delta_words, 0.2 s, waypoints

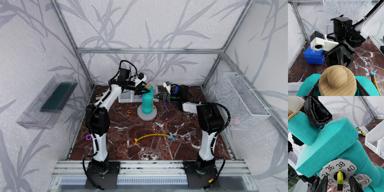R 95 666 539, -100 0 5, 4 69 72, 30. L 33 586 543, 97 25 0, -1 0 -100, 38. Camera 887, 1 77 63, 100 -1 0

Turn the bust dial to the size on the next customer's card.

R down 3 away 2 cw 1 close 1 L tipaway 0 close 5
